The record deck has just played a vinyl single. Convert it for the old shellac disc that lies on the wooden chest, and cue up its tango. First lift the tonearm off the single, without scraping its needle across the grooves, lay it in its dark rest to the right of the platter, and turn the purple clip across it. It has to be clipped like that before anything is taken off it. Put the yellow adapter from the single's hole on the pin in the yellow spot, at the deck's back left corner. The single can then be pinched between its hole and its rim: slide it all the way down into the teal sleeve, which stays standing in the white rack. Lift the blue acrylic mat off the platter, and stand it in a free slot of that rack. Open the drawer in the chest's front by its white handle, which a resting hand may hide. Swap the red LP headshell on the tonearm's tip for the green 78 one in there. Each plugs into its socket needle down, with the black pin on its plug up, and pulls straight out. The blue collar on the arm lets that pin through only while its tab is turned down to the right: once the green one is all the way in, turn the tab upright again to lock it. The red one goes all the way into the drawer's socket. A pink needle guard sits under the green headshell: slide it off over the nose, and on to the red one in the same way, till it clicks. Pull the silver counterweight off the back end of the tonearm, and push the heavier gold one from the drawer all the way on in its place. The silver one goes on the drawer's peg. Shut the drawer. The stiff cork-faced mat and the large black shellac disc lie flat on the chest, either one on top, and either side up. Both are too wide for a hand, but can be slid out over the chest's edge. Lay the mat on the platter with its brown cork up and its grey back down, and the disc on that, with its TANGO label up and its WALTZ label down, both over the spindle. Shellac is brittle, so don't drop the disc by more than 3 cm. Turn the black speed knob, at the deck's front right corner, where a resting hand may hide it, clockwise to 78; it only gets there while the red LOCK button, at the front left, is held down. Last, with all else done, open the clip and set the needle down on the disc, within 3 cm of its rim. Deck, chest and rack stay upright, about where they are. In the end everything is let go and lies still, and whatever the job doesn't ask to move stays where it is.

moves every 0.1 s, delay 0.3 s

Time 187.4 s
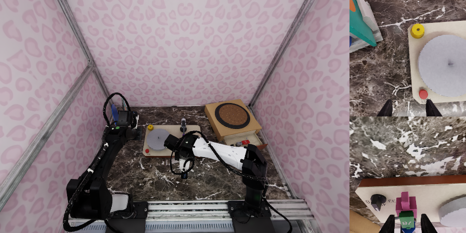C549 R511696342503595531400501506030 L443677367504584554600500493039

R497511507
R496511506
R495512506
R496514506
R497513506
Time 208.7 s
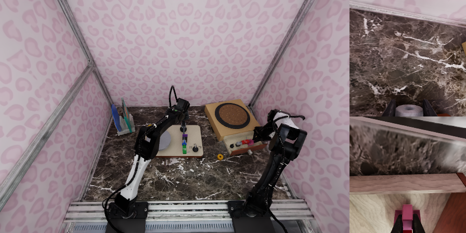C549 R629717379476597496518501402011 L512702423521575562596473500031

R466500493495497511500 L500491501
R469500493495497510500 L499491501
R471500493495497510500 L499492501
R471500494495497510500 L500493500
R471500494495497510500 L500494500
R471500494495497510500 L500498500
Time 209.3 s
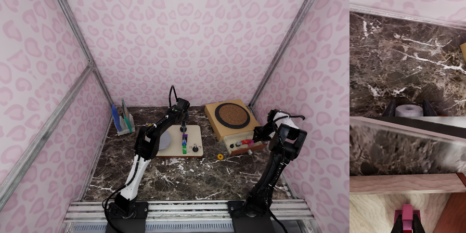C549 R629717379476597496518501402011 L512701424521575563596473500031

R471500494495497510500
R471500494495497510500 L500503500
R471500494495497510500 L500502500
R471500494495497510500 L500502500
R471500494495497510500 L500502500
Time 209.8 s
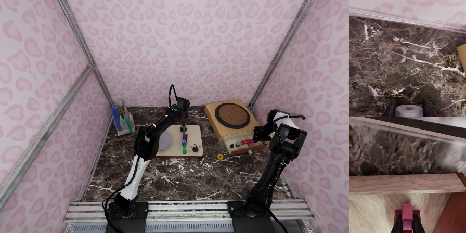C549 R629717379476597496518501402011 L512699424522573564596472499031

R471500493495497510500 L500503500
R471500494495497510500 L500503500
R471500494495497510500 L500503500
R471500494495497510500 L500503499
R471500494495497510500 L499504499
R471500494495497510500 L499504499
R471500494495497510500 L499504499
R471500494495497510500 L500504499
R471500494495497510500 L499504499
R471500494495497510500 L499504499
R471500493495497510500 L500504499
R471500494495497510500 L500504499
R471500493495497510500 L500503499
R471500494495497510500 L500504499
R471500494495497510500 L500504499
R471500494495497510500 L500503499
R471500494495497510500 L500503499
R475500495496497510500 L500503499
R479500496496497510500 L500503499
R483500497496497510500 L500503499
R486500498496497510500 L500503499
R488501499497497509500 L500503499
R489501499498498509500 L500503499
R492501500498499508500 L500503499
R494501501499499507500 L500503499
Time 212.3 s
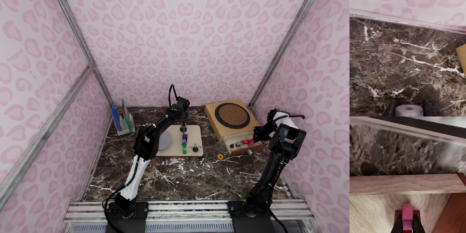C549 R629717379475597494520499402011 L512699424522573565596472499031

R497501502499499507500 L500503499
R497501502500499506500 L500503499
R497501502500499505500 L500503499
R497501502500499504500 L500502500
R497501502500499503500
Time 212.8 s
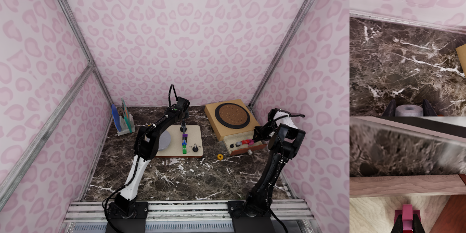C549 R629717379472596492520498402011 L512699424522573565596472499031

R497501502500499503500
R497501502501500503500
R497501501
R497501501
R497501501
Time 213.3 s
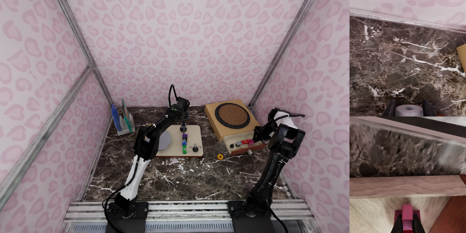C549 R629717379470595492521498402011 L512699424522573564596472499031

R497501501
R498500501
R498500501
R498500501
R498500501
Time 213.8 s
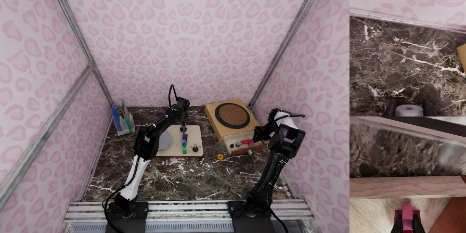C549 R629717379469595492521499402011 L512699424521574564596472499031

R498500501
R498500501
hold
hold
hold
hold
L500498500
L500498500
L500498500
L500498500
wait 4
R501500500
R503500501
R505500501500500499500
R507500501
R507500500
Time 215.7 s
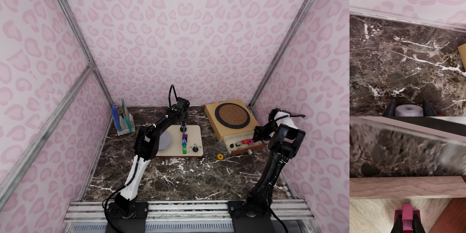C549 R629717380468595493520500402011 L512700424521574564596473499031

R507500500
R507500499
R507500499
R507500499
R507500499
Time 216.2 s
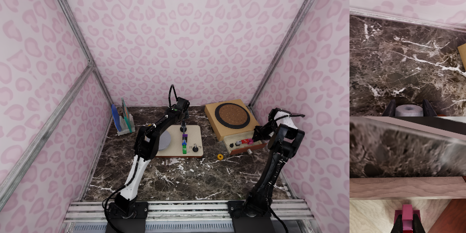C549 R629717380467594493521500402011 L512700424521574564596473499031

R506500499
R506500499
R506500499
R506500499 L500498500
R505500499 L500498501
R504500500 L500497501
R503500500 L500497500
R503500500 L500497500
R503500500 L500498500
R503500500 L500498500
R503500500 L500498500
R502500500 L500498500
R502500500 L500498500
R502500500 L500498500
R502500500 L500498500
R502500500 L500498500
R502500500 L500498500
R502500500 L500498500
R502500500 L500498500
R502500500 L500498500
R502500500 L500498500
R501499500
R499498500
R498498500
R496497499500499499500
R495497498
R494497498
R491498497
R489498497
R486498496
R483499496
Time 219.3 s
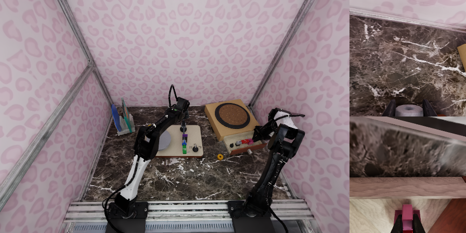C549 R629717380469595493522500402011 L512700424521574564596473499031

R484499496
R484499496499500504500
R484499496498500505500
R484499496498500505500
R484499496498500505500
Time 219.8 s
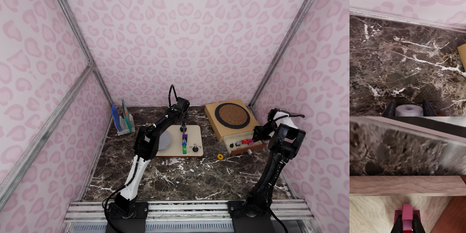C549 R629717380473596495521501402011 L512700424521574564596473499031

R484499496498500505500
R484499496498500505500
R484499496498500505500
R484498496498500505500
R483497496498500505500
R483496496498500505500
R484495496498500505500
R484495496498500505500
R484494496498500505500
R483494496498500505500
R483494496498500505500
R484494496498500505500
R484494496498500506500
R483494496498500506500
R483494496498500506500
R484494496498500505500
R484494496498500505500
R484494496498500505500
R485494496498500506500
R485494496498500506500
R484493496498500506500
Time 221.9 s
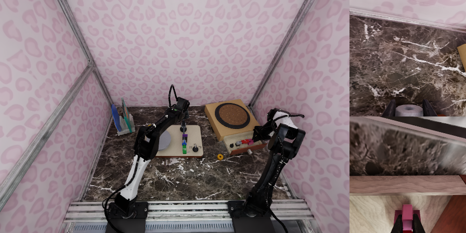C549 R629717380474596494521500402011 L512700424521574564596473499031

R485492496498500506500
R485491496498500506500
R485490496498500505500
R485489497498500505500
R485488497498500505500
R485487497499500506500
R485486497499500506500
R485485497499500506500
R485485497499500506500
R485485497499500506500
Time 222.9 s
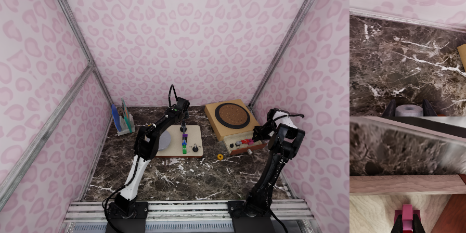C549 R629717380475597494521499402011 L512700424521574564596473499031

R485485497499500506500
R485485497499500506500
R486487497499499506500
R486488496499499506500
R486488497499499506500
R486488496499499506500
R486488496499499506500
R486489496499499506500
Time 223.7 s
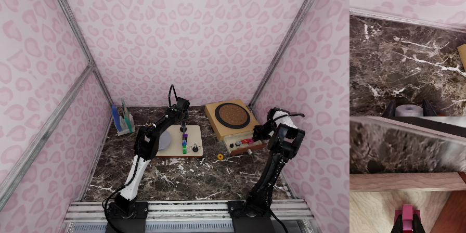C549 R629716380475597494521499402011 L512700424521574564596473499031

R486489496499500506500
R488490497499500505500
R491492497500500505500
R493494498500500504500
R496495498500500503500
R498497499500500502500
R500498499500501501500
R502500500
R505501500501501500500
R504501500
R504501500
R504501500
R504501500
R504501500
R504501500
R504501500
R504501500
R504501501
R503500501
R503500501
R503500502
R503500502
R503500502
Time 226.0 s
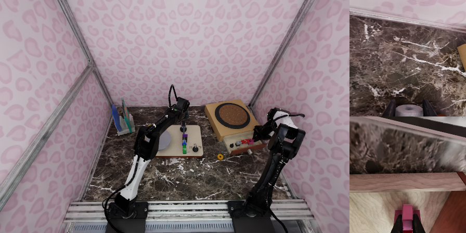C549 R629716380474596494520499402011 L512700424521574564596473499031

R502500502
R502500502
R502500502
R502500502
R502500502
R502500502
R502500502
R502500502
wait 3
R499500500
R498500500
R497500499499500500500
R496500498
R495500497498500500500
R493500497497500501500
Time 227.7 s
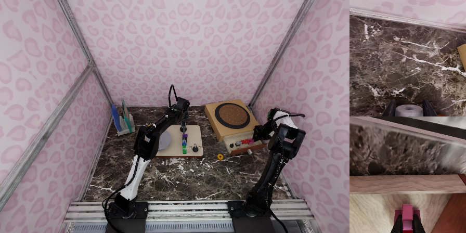C549 R630716380474597495520500402011 L512699424521574564596473499031

R492500497497500501500
R491500496497500501500
R490501496496500501500
R489501496496500501500
R489501495496500501500
R492501494496501501500
R493501494496501501500
R493501494496501501500
R493501494496501501500
